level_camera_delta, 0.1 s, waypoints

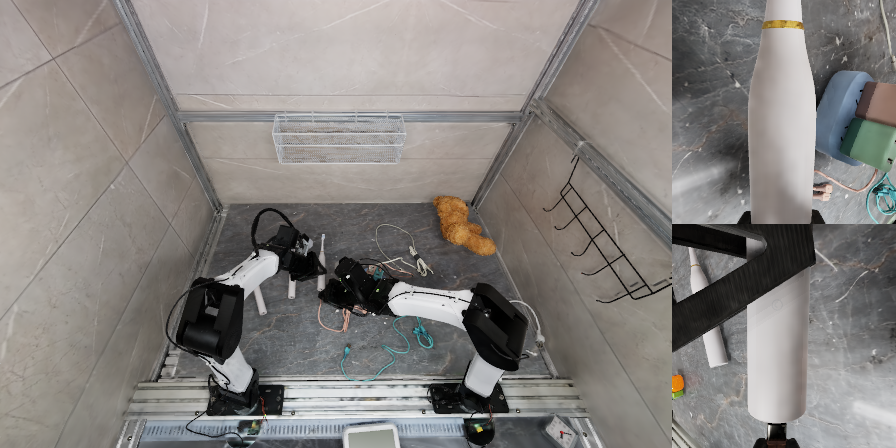R -35 783 378, -67 68 29, 71 70 -1, 9. L -46 786 463, 63 75 19, 76 -64 1, 24. Camera 886, 0 76 65, 100 -1 0

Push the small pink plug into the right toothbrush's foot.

R500498503500500500491 L500500500500501500476
